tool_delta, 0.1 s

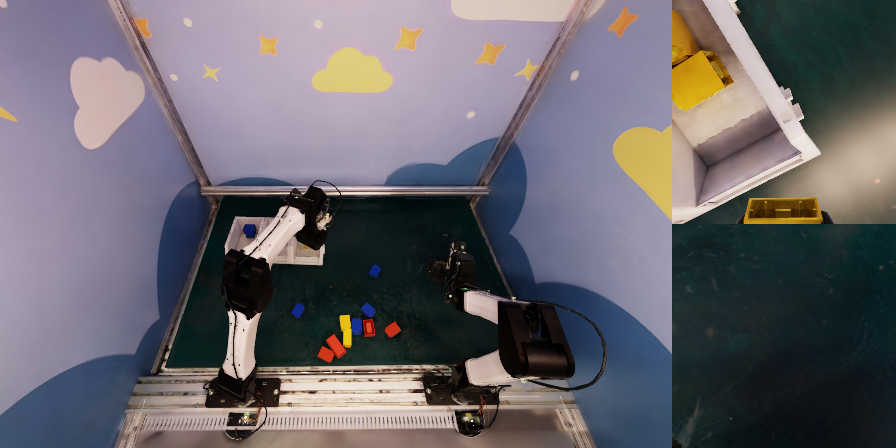R 393 846 486, 20 62 76, 97 1 -26, 97. L -74 777 533, 9 98 17, 85 1 -52, 30. Camera 908, 0 78 63, 100 0 0

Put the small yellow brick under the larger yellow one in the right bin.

R500500500500500500500 L522459518508508473470
